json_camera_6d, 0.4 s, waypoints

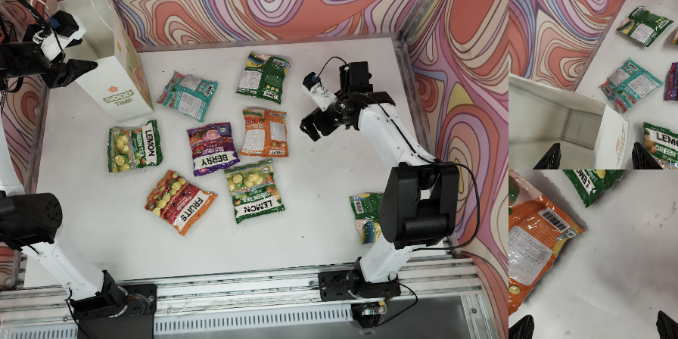R 168 -141 893, -35 -5 94, 76 -60 25, 93. L -357 -242 686, 51 -37 78, 52 85 6, 54. Camera 890, 0 -31 -95
{"right": {"position": [0.168, -0.141, 0.893], "rotation": [-0.554, -0.795, -0.246, 0.757, -0.604, 0.249], "gripper": 0.093}, "left": {"position": [-0.357, -0.242, 0.686], "rotation": [0.686, -0.373, -0.625, 0.519, 0.853, 0.060], "gripper": 0.054}}

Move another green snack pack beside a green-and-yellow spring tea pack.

{"right": {"position": [0.123, -0.197, 0.904], "rotation": [-0.590, -0.689, -0.420, 0.636, -0.718, 0.284], "gripper": 0.094}, "left": {"position": [-0.351, -0.256, 0.712], "rotation": [0.671, -0.384, -0.634, 0.494, 0.869, -0.002], "gripper": 0.055}}
